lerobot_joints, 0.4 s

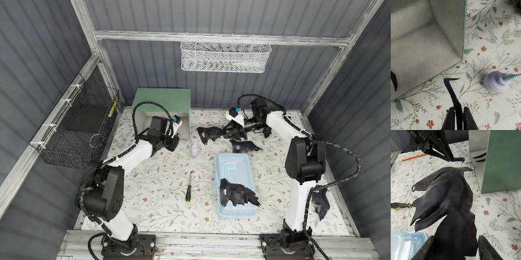R joints 8 122 103 -54 -59 -62, 432 -95 173, 2 88 -48, 99 -10 -14, 45. L joints -17 96 64 -15 9 13, 424 147 133, 60 -34 -73, -54 -84 -5, 8. Camera -114 58 877, 62 -1 -78, -1 -100 1
{"right_j1.pos": 7.5, "right_j2.pos": 122.1, "right_j3.pos": 102.5, "right_j4.pos": -53.6, "right_j5.pos": -59.1, "right_j6.pos": -61.9, "right_grip.pos": 50, "left_j1.pos": -17.3, "left_j2.pos": 95.8, "left_j3.pos": 63.8, "left_j4.pos": -14.6, "left_j5.pos": 8.5, "left_j6.pos": 12.7, "left_grip.pos": 9}

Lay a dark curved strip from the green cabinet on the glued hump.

{"right_j1.pos": 7.5, "right_j2.pos": 122.1, "right_j3.pos": 102.5, "right_j4.pos": -53.6, "right_j5.pos": -59.1, "right_j6.pos": -61.9, "right_grip.pos": 38, "left_j1.pos": -17.5, "left_j2.pos": 99.1, "left_j3.pos": 84.7, "left_j4.pos": -37.0, "left_j5.pos": 32.2, "left_j6.pos": 28.3, "left_grip.pos": 5}
